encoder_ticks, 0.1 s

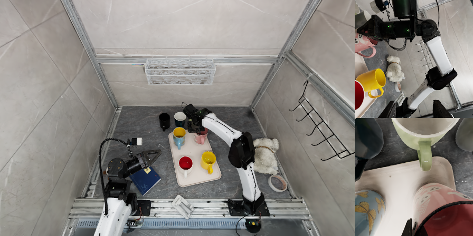R joints 36 127 117 -64 15 33, 424 -49 120, 35 -4 -94, 0 -100 4, 7. L joints -3 24 17 11 57 -73, 183 154 274, 49 -87 5, -32 -12 94, 43. Camera -116 68 891, 64 0 -77, 0 -100 0
2457,3495,3374,1321,2214,2424,7,2018,2317,2237,2176,2699,1212,43

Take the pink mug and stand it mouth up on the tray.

2458,3490,3351,1362,2209,2427,0,2018,2317,2237,2176,2699,1212,42
